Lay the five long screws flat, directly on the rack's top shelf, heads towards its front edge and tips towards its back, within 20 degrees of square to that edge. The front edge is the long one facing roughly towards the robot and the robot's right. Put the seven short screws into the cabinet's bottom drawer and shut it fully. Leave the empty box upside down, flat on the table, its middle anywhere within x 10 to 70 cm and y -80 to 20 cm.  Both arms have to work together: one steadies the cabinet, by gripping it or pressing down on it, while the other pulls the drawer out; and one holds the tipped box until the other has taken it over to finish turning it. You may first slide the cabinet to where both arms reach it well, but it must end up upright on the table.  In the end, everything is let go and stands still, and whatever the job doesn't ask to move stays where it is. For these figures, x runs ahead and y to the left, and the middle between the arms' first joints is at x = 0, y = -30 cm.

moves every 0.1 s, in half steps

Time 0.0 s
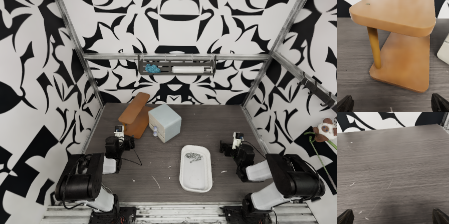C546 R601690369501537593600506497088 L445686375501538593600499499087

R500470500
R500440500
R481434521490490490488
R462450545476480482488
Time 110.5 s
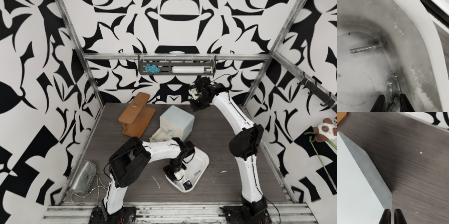C546 R548656404482588544592499538003 L517703317500597477417487446014

L505498512508498498500
L505498512508498498500
L502498508505498499500
L500496504
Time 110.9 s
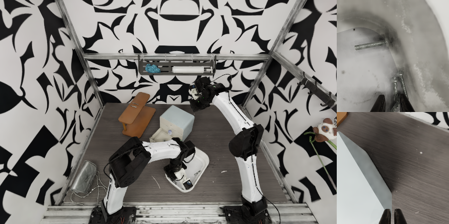C546 R548656404482588544592499538003 L517703319500598480417489445014

L499496502
L500496500
L502494501
L502494501
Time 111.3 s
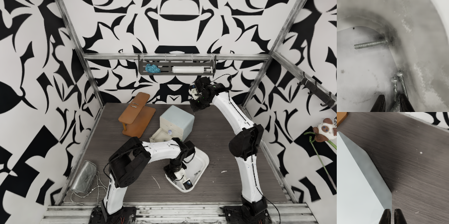C546 R548656404482588544592499538003 L517703319500598480417489445014

L502494501
hold
hold
L501506498
L501514498
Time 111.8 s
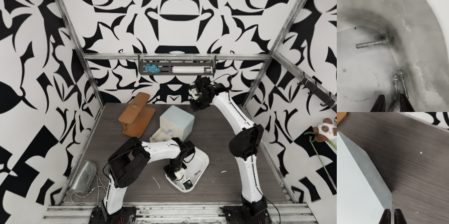C546 R548656404482588544592499538003 L517703319501598481417490445014

L501520498
L499524497
L501522498
L501518498
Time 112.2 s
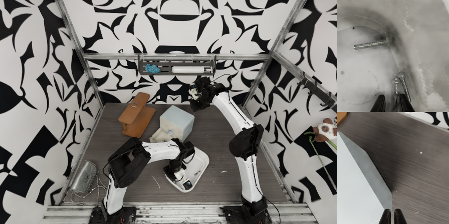C546 R548656404482588544592499538003 L518704319502598481417491445014

L501516498
L499516497
L499516497
L498516496
L498516496
L498514496
L498514496
L498514496
L498514496498500503485
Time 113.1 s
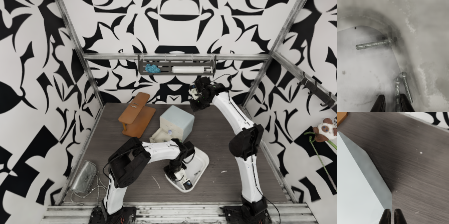C546 R548656404482588544592499538003 L517704319501598481417490445009

L498514496498500503485
L502514501
L503516502
L503506502
L503498502
L503474502
L503450502
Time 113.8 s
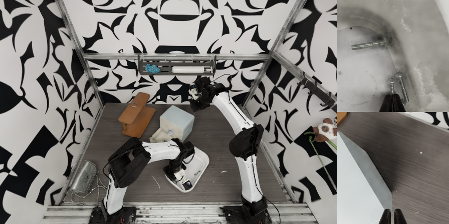C546 R548656404482588544592499538003 L517704318500598480417489445000

L505418503
L503390502
L498390499
L491398495
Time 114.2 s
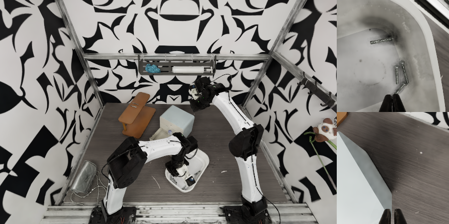C546 R548656404482588544592499538003 L519693320501598481417490445000

L486426492
L486448492
L488462493
L493464496
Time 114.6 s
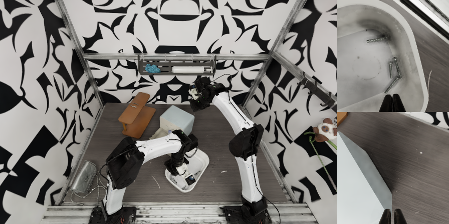C546 R548656404482588544592499538003 L518690319499598479417487445000

L496464500
L497464501503502495500
L499468502503502495500
L501478503
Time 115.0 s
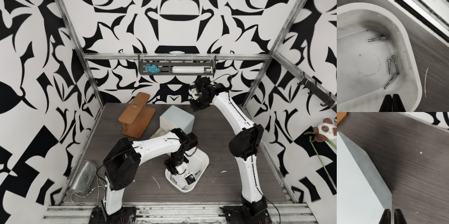C546 R548656404482588544592499538003 L518686319501598480417489445000

L499492502
hold
L499504502
L499504502
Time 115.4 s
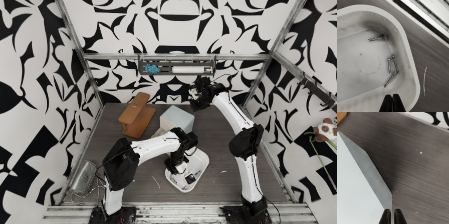C546 R548656404482588544592499538003 L518685319501598480417489445000

hold
hold
hold
hold
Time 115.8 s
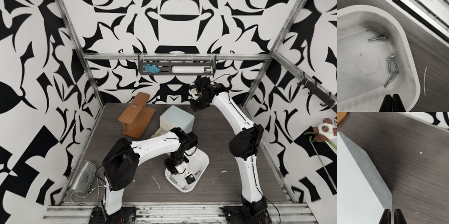C546 R548656404482588544592499538003 L518685319501598480417490446000

hold
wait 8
L500526496500494500516
L502548492500488500516
L504564493500484500512
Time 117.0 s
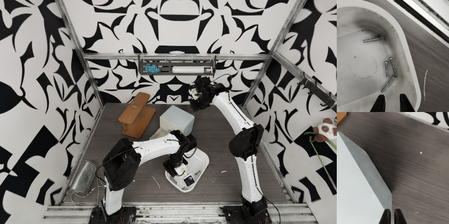C546 R548656404482588544592499538003 L516690317499598479418488444015

L513564498501484498500
L520562502503488495500
L518564501502492497500
L516550500
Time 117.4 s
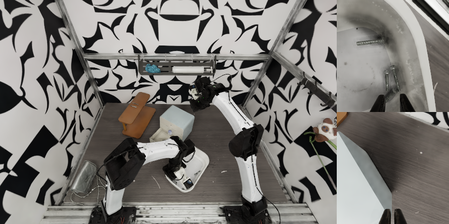C546 R548656404482588544592499538003 L516699317501598480420489441015

L515536502
L515518502
L510512499
L506510497
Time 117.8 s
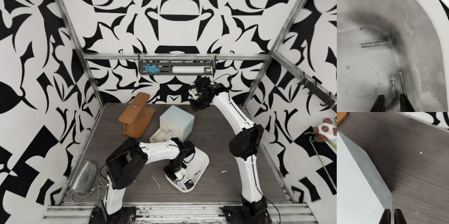C546 R548656404482588544592499538003 L518701318503598482420491440015

L503510495
L504510493
L502510492
L501508494
